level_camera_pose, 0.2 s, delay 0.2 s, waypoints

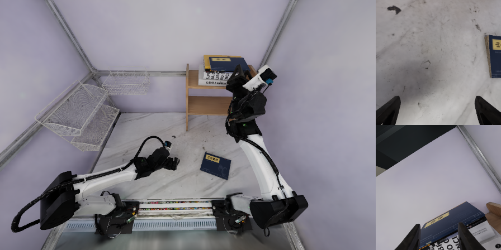R 220 223 465, 15 -47 87, 86 49 11, 45. L -95 696 298, 40 76 52, 91 -23 -36, 90. Camera 795, 1 77 63, 100 -1 0
R555556366515453587586549511045 L476674324540576552591477464090

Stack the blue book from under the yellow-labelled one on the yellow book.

R549557368501431573599493493046 L476674325539576552591477465090
